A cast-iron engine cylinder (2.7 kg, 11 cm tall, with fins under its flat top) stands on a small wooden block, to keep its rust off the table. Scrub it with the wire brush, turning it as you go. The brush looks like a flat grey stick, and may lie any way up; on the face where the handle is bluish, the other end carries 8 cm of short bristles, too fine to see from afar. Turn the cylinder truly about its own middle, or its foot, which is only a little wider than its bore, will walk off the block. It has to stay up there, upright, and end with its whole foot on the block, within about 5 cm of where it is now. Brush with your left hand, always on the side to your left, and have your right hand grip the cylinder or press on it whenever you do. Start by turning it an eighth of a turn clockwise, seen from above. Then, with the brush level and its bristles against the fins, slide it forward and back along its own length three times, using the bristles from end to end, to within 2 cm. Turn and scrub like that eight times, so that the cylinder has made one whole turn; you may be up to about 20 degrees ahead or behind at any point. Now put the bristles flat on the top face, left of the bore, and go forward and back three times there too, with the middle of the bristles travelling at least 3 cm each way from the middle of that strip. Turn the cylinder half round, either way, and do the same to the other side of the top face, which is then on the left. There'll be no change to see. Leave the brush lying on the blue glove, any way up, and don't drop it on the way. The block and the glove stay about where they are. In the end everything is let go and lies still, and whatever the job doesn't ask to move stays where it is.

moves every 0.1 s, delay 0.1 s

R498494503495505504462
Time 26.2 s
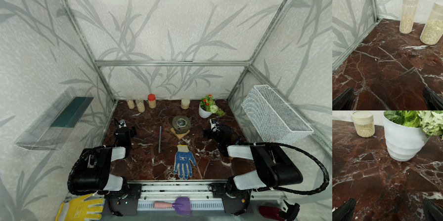C550 R579686359489549587599494516094 L421682356465544583593503537094

R497488505491510508462
R485465511490513512479
R474445515491514515500
R459441508489511515500
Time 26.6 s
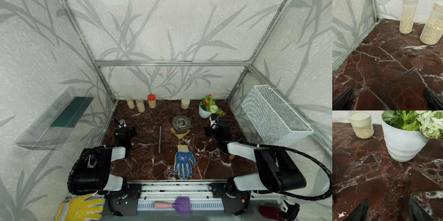C550 R573677363490553584599503510057 L421682356465544583593503537094

R453448497486510513500
R447463483482507509500
R445472474480505506500
R444479468480504503500
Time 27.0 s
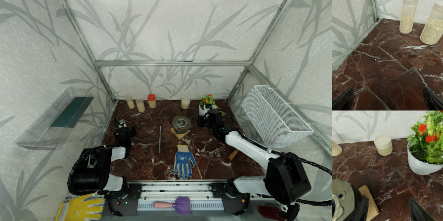C550 R555659364484558580598516508057 L421682356465544583593503537094

R444485466480503500500
R443497462479502497500
R444503460479502494500
R445510459480502492500
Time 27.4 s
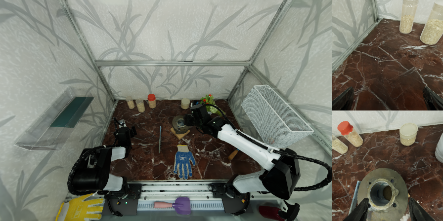C550 R531650355478569569597520511057 L421682356465544583593503537094

R446514459482502490500
R448524461483503488500
R449531463484505487500
R453544471486507487500
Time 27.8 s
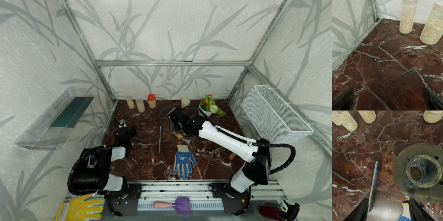C550 R505655341481583552598515513057 L421682356465544583593503537094

R458552477487509487500
R469558488489511487500
R476557497492512489500
R488546502495510491500
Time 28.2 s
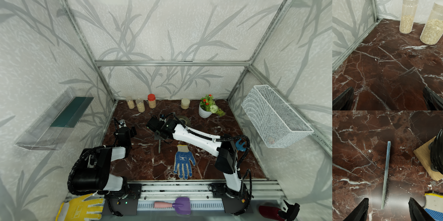C550 R489674335492591541600506506057 L421682356465544583593503537094

R495534505497508493500
R501515504499506495500
R502504503501504497500
R504499501501503497500
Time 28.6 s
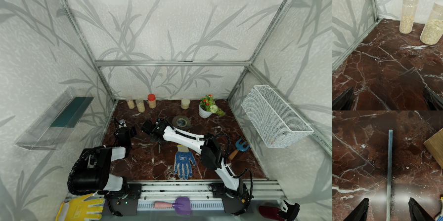C550 R486682336498593538600502501057 L421682356465544583593503537094

R505499501501502497500
R505499501501502497500
R505500501502502497500
R504500502502502497500
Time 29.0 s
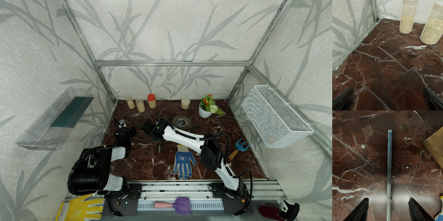C550 R487682336498593538600502500057 L421682356465544583593503537094

R503501501501501497500
R501502500
R501502499
R501502499
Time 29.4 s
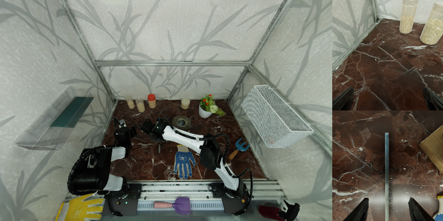C550 R488682337501592539600499498057 L421682356465544583593503537094

hold
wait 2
R496512505501499501500
R493522510501499503500
R493533513
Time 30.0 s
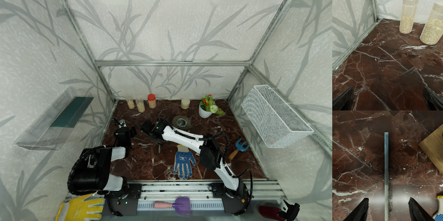C550 R487683337500592540600500498057 L421682356465544583593503537094

R495540515500500501500
R496536514
R498529514
R501521512500499500500
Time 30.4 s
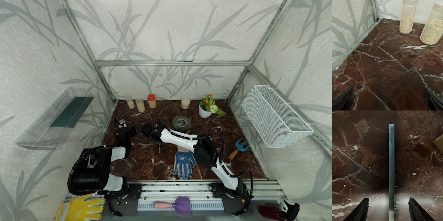C550 R485695339501592539600499498057 L421682356465544583593503537094

R502518510
R501513507
R502509505
R502505505
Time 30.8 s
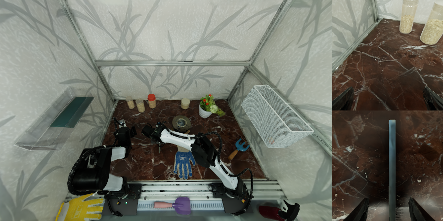C550 R485698341501592539600500498057 L421682356465544583593503537094

R503504504
R503504504
R504504504
R503504503
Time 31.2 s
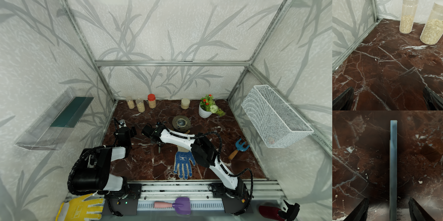C550 R485699341501592540600500499057 L421682356465544583593503537094

R502503502
hold
hold
hold
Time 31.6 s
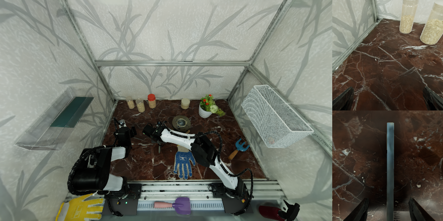C550 R486699342501592540600499499057 L421682356465544583593503537094

hold
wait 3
R500500498499500500460 L500500500500500500460
R500500499499500500460 L500500500500500500460
R500500499499500500462 L500500500500500500478
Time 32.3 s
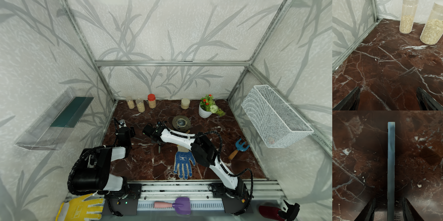C550 R486699342501592539600500499029 L421682356465544583593503537066

R500500499500501500481
R500500499500501500482
R500500499500501500483
R501500500500501500483
L512495501502501487500
L525489502504502474500
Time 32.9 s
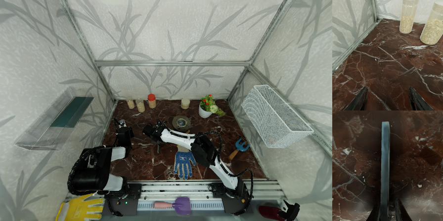C550 R486699342501592539600500500018 L421683355466545583593501538055

R501485498498499498490 L540470502508503458500
R501471496497497497490 L551452504511503449500
R488450501497485503490 L555441497510504444500
R476434507498473509490 L556443489505505442500
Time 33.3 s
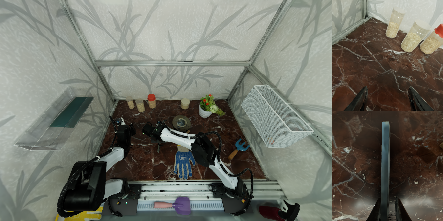C550 R486696341502593537600498500018 L431672356484543589588466533055

R466435513502459515490 L554449475498506442500
R460434520507449521490 L553452467494507443500
R461435522514444523490 L550454457490508445500
R461435521520442525490 L548456451488509447500
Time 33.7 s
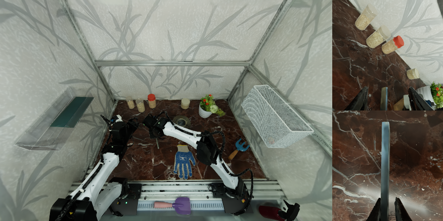C550 R479685345480593531594509532018 L447651351512537592559422523055

R463434518528442525490 L543459444485510449500
R464431515533443526490 L541461439483511451500
R468427513539445526490 L534465439483511457500
R472421512543447527490 L530468440483511462500
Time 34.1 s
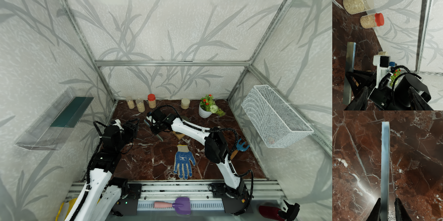C550 R474677349451583525565516575018 L459635335538530588518405524055

R478417508548450527490 L521476452487509472500
R483414505551452527490 L515479463491507480500
R489413501555455527490 L509491478493505489500
R493412497557457527490 L506495487495503494500
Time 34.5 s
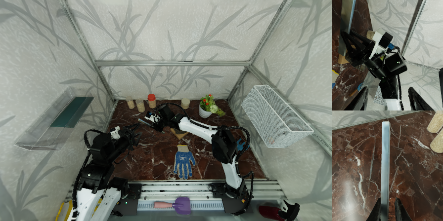C550 R472667352427565521524496597018 L465626321552524582495405531055

R499414492560460526490 L503495492498502496500
R503414488562462526490 L503493494499501497500
R509417484563465525490 L502491495
R513418481564468525490 L501492495
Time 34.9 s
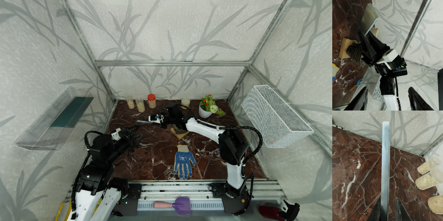C550 R474654351409540514492451587018 L466627320554525580492407535055

R517425479561472523490 L500492496
R518431477557476521490 L500494497
R516442480546482517490 L501498499
R514451483536487514490
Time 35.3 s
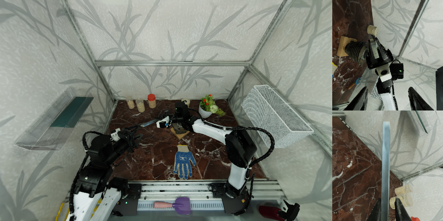C550 R479644347403522506485418555018 L466625319554524581491406534055

R509459487525491511490
R506464490518494509490
R504467492514495508490
R504468493512497508490
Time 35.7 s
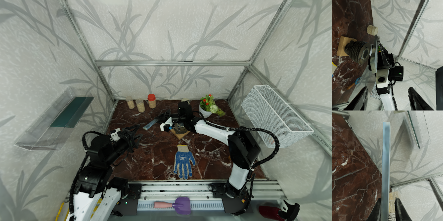C550 R480642346402518503485412545018 L466625319554524581491406534055

R504469494511497507490
R504470494511498507490
R504473495509498506490
R503480497507499505490
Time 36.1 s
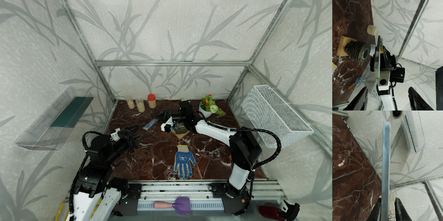C550 R481636344401513502489408538018 L466625319554524580491406534055

R501492499503499502490
R500502501
R499507501
R499507502
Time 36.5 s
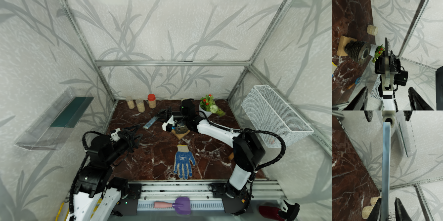C550 R481632344401510501491406533018 L466625319554524580491406534055

R499506502
R499506502
R499506501
R499506501
R499506502
R499505502
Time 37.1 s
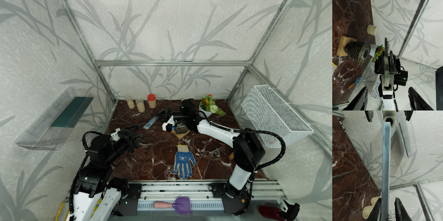C550 R481633344401510501491406534018 L466625319554524580491406534055

R499504502
R499504502
R499502501
hold
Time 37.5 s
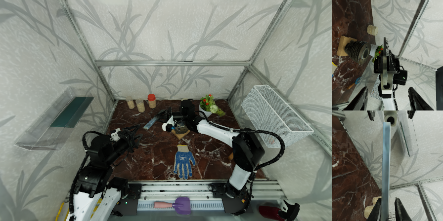C550 R481634344401511501490407535018 L466625319554524580491406534055

hold
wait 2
L503502508499499501500
L506505515497497502500
L513507526498497502500
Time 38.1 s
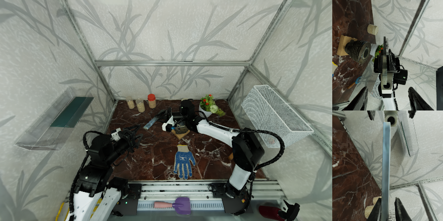C550 R481634344401511501490407535018 L468626320556526579492407536055

L516505533500496501500
L517504535502496500500
L517504536503496499500
L512506528502496499500
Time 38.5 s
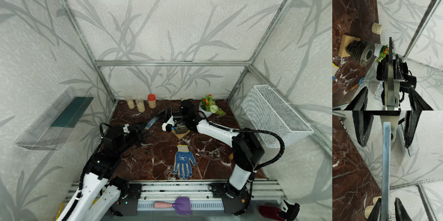C550 R481634344401511501490407535018 L475631329556531577496409540055

L509507522501497499500
L503502512501497499500
L499496506502497499500
L497494503502497499500
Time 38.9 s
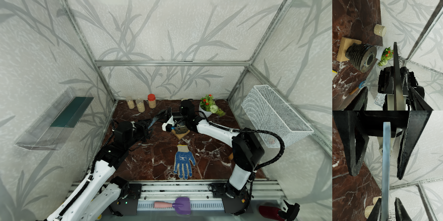C550 R481634344401511501490407535018 L479635335556533576496409542055

L497496502502497499500
L497497501501497499500
L497497501
L497498501
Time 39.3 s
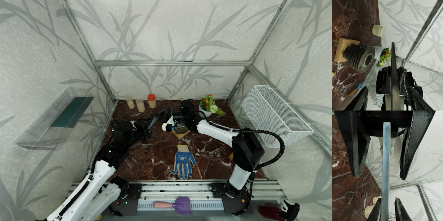C550 R481634344401511501490407535018 L478634335555532577495409541055

L498498500
hold
hold
hold
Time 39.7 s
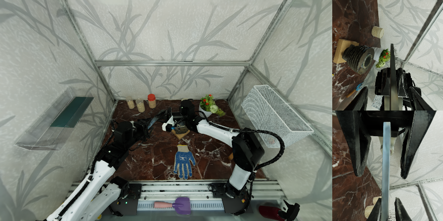C550 R481634344401511501490407535018 L478634335554532578494409541055

hold
L500501500500501500460
L500501500500501500460
L500501500500501500464
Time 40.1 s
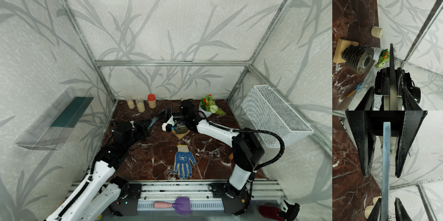C550 R481634344401512501490407535018 L478633335554531579494409540015

L501503499499501501484
R500498501 L501506498498501501492
R500498501 L501506498497501500492
R500498501 L500505499497500500492
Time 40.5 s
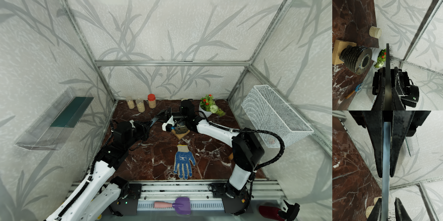C550 R481634344401512501489408537018 L478632336554530579494408538008

R500498501 L500505498
R500498500 L501505498
R500498500 L501505498
R500498500 L500505499
L499505499
R500498501 L499505499
R500498501 L500505499
R500498500 L500505499
R500498500 L500504499
R500498501 L500504499
R500498501 L501504499
R500497501 L501503499
R500497500 L500503499
R500497501
R500497501
R500497501 L501502499
R500498501
R500497501
R500497500
R500497501
R500497501
R500497500
R500497500
R500497501
R500497501
R500497500502500501540
R501497500502500501540
R501499500500500500538
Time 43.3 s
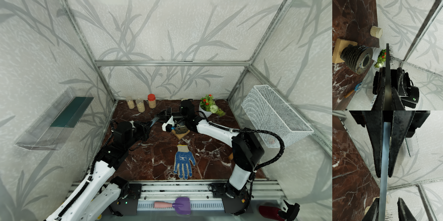C550 R481633344400510501491405531056 L478635335554533578493410544008

R501504500495501498509 L499495503504501501493
R517507499492500497500 L502496510515500511492
R532510498490500495500 L504497518525498521492
R546519515478507489500 L510506521533498532492
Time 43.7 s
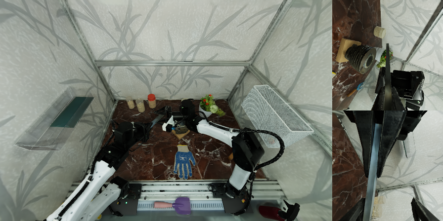C550 R482633344400509501491405530064 L479635335554533578497409541008

R554527530467515483500 L511513524537495539492
R548534543458522478500 L507522522537492544492
R541536549452527475500 L503527519536489546492
R536537548452530473500 L500530511533488548492
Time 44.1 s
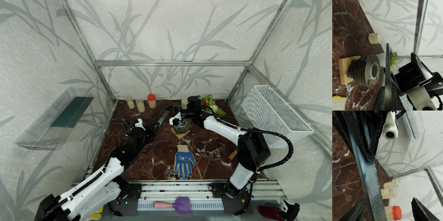C550 R495636355403523512486415551065 L487645338547528584531406514008

R534560535445530471500 L501515508535489545492
R538589515437529467500 L502486506541490540492
R544599502434530465500 L502476504542490537492
R552591487437530464500 L500479497539490537492
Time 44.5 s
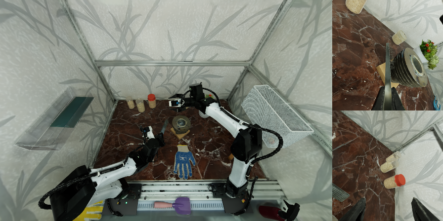C550 R504640375419551529492442581065 L492668335530533589581442494008

R561578478440530464500 L498483493536489537492
R561566468446527466500 L497484489531490533492
R559559461450525468500 L497485487527491529492
R547551459458519475500 L497483489522493519492
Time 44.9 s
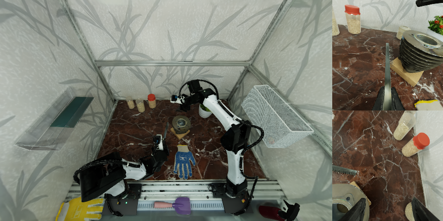C550 R519650379444578526506473596065 L494677329520524595598488482008

R535543462465514481500 L498484492517494512492
R523536465472509487500 L496479498513494502492
R515531469476506492500 L495475502510494495492
R511529470479504494500 L495474504509494492492
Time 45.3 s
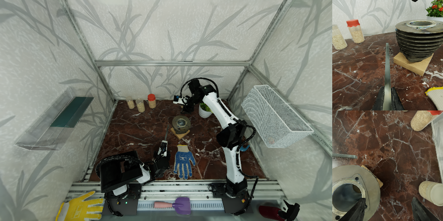C550 R525654376456587520513485598065 L495679326517519597598507482008

R508527473480503495500 L496476504507495491492
R507526475481503496500 L496478503507496491492
R506525475482503496500 L497479503506496491492
R505523476484502497500 L498480503506496491492
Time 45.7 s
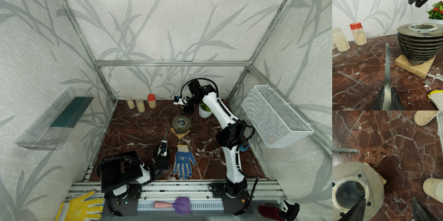C550 R526656375458589516515490598065 L494677326515516598598508484008

R504517479487501497500 L499483503505497491492
R503511483490500498500 L501485502504499492492
R501504489494500500500 L502489501503500494492
R499500493497499501500 L502493501502500496492
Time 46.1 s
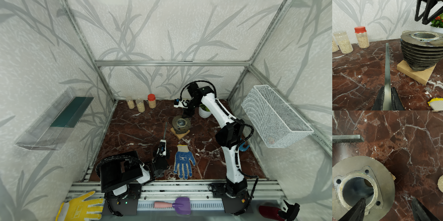C550 R528661371461592507517499599065 L494674327513512598599503487008

R499499497 L502496500
R499499498
hold
hold
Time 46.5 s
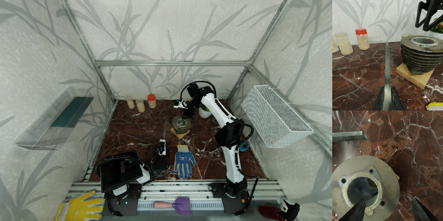C550 R528661370460591505516502599065 L494672327513510599599501487008

R500497501
R500496502
R500496502
R500496502
R500496502
R500496502
R500496501
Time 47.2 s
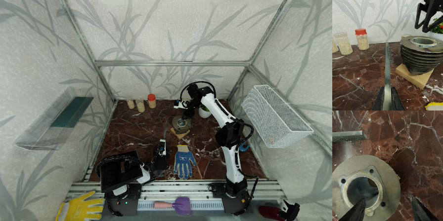C550 R528662370460592505516502599065 L494672327513510599599500487008

R500496501 L500502500
R500496501
R500496500
R499503501500501497500
R497509502500501494500
R494513504500501493500
R493521506500501492500
R492535504497501493500
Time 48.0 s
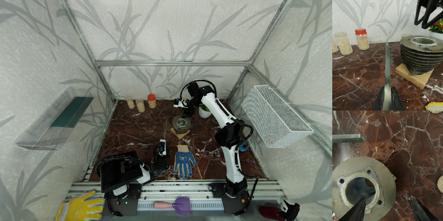C550 R527659371461591509516497599065 L494672327513511599599501487008

R492545502496502495500
R496544500496502495500
R499537498496502495500
R498517501500502497500
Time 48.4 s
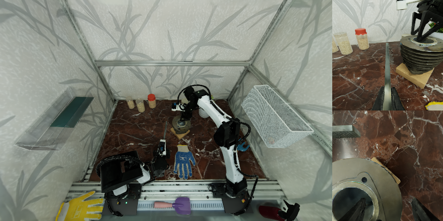C550 R526671370465594504515502599065 L494673327513511599599501487008

R497507503
R498505501
R499504500500502498500
R499504499499502497500
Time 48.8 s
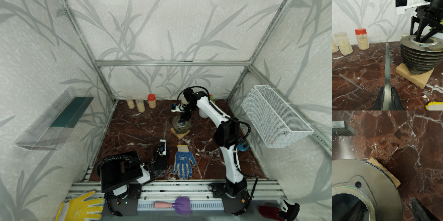C550 R525672371464593505515500599065 L494673327513511599599501487008

R499505498499502497500
R500504498
R500504498
R501503499
